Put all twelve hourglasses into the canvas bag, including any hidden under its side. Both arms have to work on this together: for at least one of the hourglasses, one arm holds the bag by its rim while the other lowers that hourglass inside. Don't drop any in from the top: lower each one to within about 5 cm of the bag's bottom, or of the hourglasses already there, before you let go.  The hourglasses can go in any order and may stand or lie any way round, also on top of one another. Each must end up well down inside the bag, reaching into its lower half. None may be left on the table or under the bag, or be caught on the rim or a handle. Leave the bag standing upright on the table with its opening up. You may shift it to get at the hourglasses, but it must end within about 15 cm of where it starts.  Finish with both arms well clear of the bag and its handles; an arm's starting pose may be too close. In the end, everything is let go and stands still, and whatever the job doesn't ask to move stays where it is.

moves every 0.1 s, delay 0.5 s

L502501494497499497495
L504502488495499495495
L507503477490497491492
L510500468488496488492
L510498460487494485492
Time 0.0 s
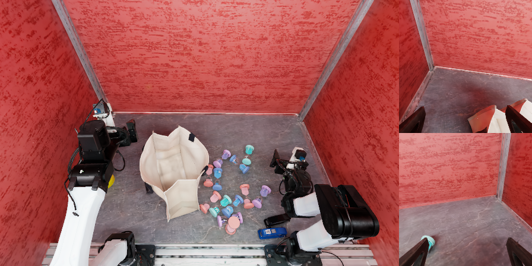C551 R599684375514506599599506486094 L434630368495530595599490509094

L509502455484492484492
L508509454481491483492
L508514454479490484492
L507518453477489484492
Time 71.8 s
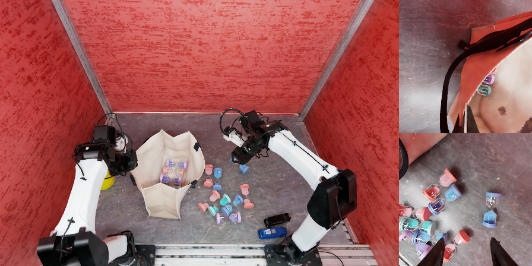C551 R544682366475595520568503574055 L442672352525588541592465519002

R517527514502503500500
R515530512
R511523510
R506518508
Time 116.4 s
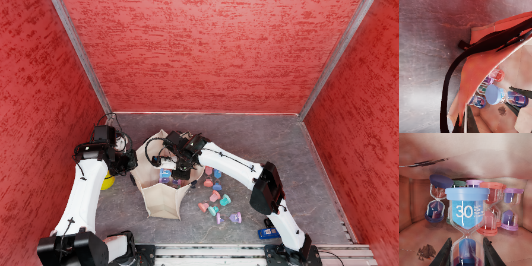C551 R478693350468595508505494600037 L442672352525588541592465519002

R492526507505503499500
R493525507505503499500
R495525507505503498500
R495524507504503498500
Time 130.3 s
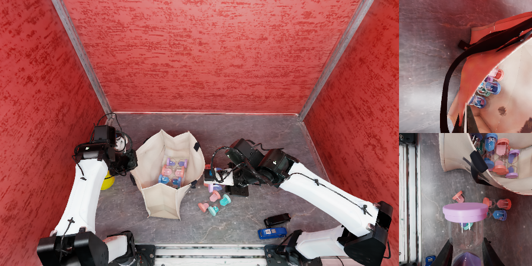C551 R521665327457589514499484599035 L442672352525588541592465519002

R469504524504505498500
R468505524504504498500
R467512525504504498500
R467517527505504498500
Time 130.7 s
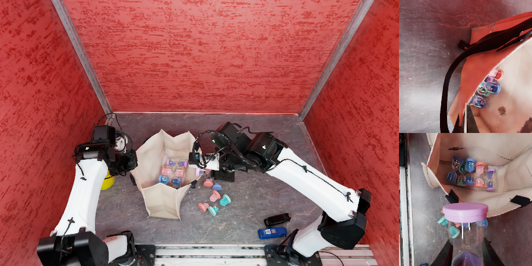C551 R509653335457588522504477597035 L442672352525588541592465519002

R469519525505504498500
R468524526505503499500
R469526527505503500500
R471526526505503500500
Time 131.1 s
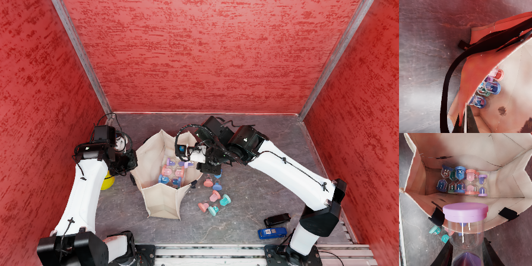C551 R500653342459587527507474596035 L442672352525588541592465519002

R472529526504503500500
R473532526504503501500
R476531524504503501500
R478535524504503500500
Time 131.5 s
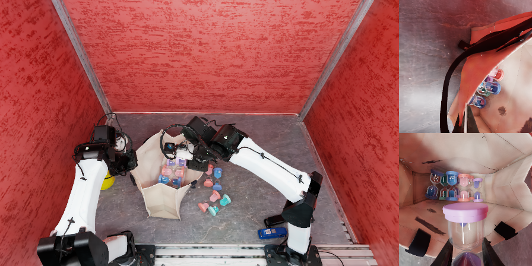C551 R492660348463588530509471595035 L442672352525588541592465519002

R481542524504503499500
R484545523503503498500
R486549522502503498500
R486550522502502498500
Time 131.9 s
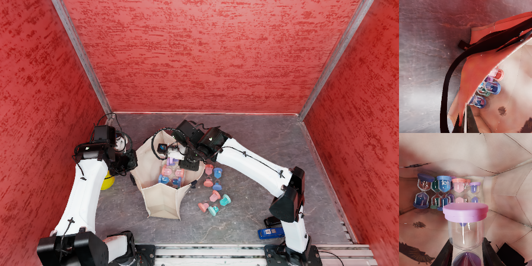C551 R486669354465588533511469594035 L442672352525588541592465519002

R488546522503502498500
R490548523503503498500
R491547523503502498500
R492545521502502498500
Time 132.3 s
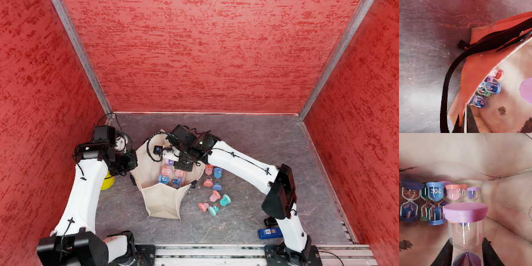C551 R481679359467587535512467594035 L442672352525588541592465519002

R494537517502501498500
R496532515
R496528513
R497527512502501498500
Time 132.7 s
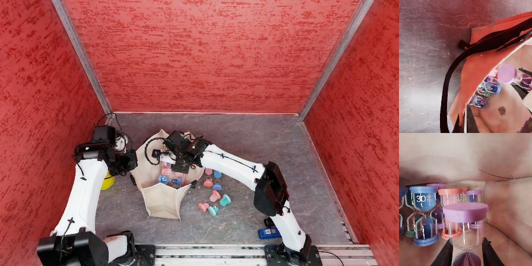C551 R478691364469588537513466593035 L442672352525588541592465519002

R498529511502501497500
R499529509501500497500
R499525509
R499522509
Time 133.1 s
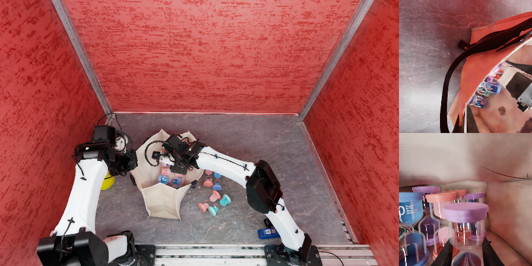C551 R476699368470588538515465593035 L442672352525588541592465519002

R500523508
R500524507501500497500
R500523505501500497500
R500522504500500497500
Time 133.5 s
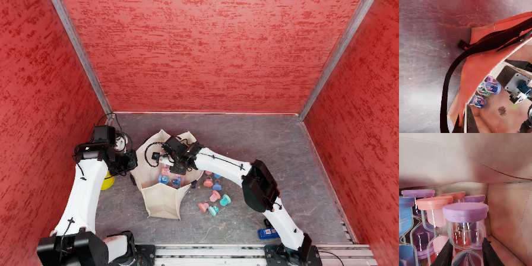C551 R476703370471587539515464592035 L442672352525588541592465519002

R500519503
R500518502
R500517502
R500517502
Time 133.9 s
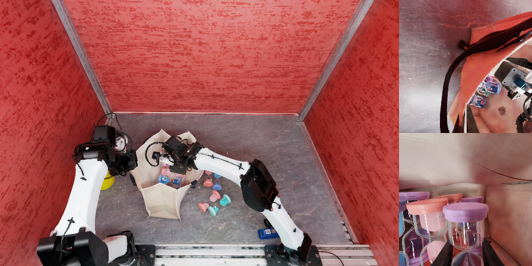C551 R475704371470587540516463592035 L442672352525588541592465519002

R500515501
R500510500
R500504499
hold
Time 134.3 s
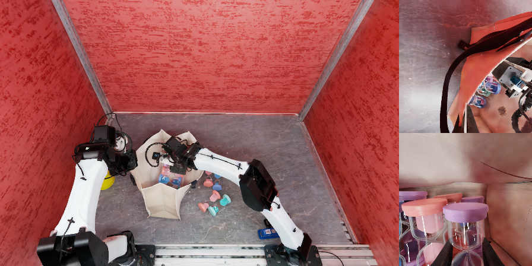C551 R475706372471587540516463592035 L442672352525588541592465519002

hold
R501500499500500500514
R501500499500500500514
R502495495499499500509
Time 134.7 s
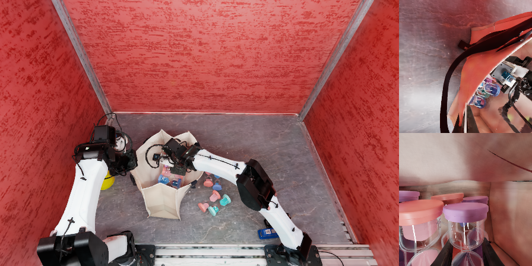C551 R476709373473587540515463592035 L442672352525588541592465519002

R503490490
R504474483498496501500
R506459476497494501500
R509438468497491503500
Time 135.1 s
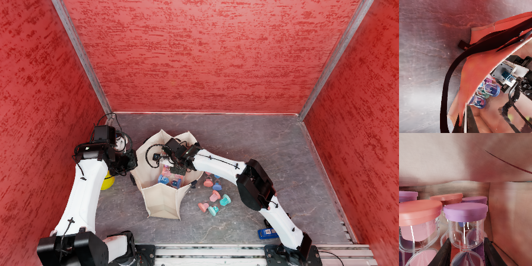C551 R476709373473587541516462591043 L442672352525588541592465519002

R509420465498489505500
R507434473499491505500
R511433476499491505500
R516436477498490504500
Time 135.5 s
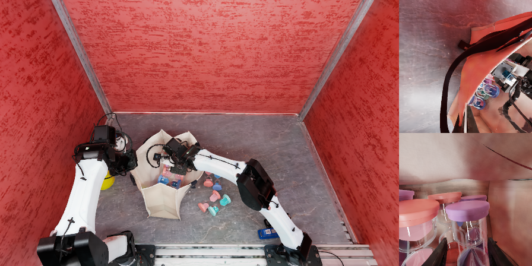C551 R477709373473587540515463592048 L442672352525588541592465519002

R526430475498487504500
R532417475500485507500
R526430481501488507500
R533439481501487507500
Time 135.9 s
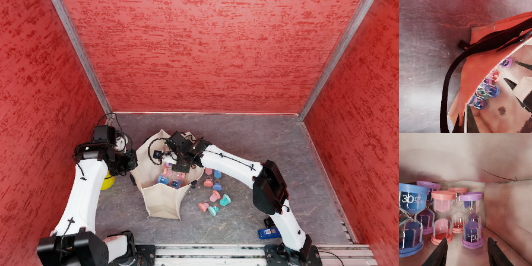C551 R478691366466587536509464593048 L442672352525588541592465519002

R539452477499484505500
R546466472498483503500
R549471472499483503500
R541477473500484504500
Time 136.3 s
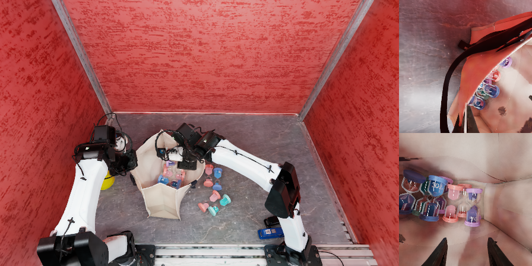C551 R484676360460587530499467594048 L442672352525588541592465519002

R537487473500483504500
R537496474500483504500
R535500475500484503500
R532501477502484505500
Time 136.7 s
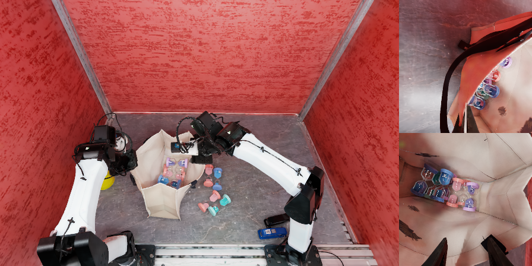C551 R496663356453585525490467594048 L442672352525588541592465519002

R530503477503483506500
R528506477503484505500
R526509479503484505500
R524511479503484505500
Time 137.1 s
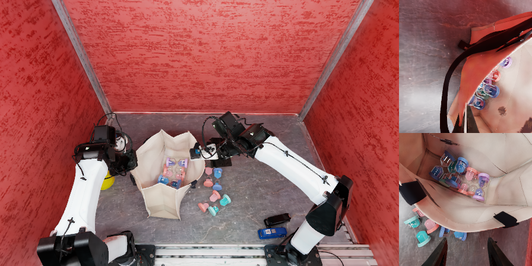C551 R510663350450585517478468592048 L442672352525588541592465519002

R523513480503485505500
R522515480503485505500
R520517480503485506500
R518517481503486506500
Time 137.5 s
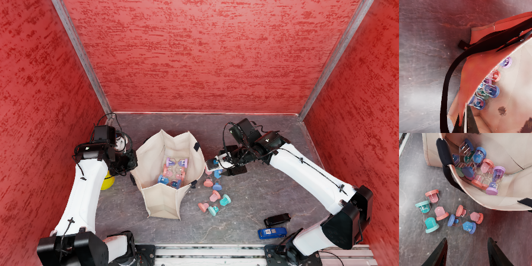C551 R521669344447584511467468589048 L442672352525588541592465519002

R517520482503487505500
R515521482504486505500
R513521483503487505500
R510524484503488505500
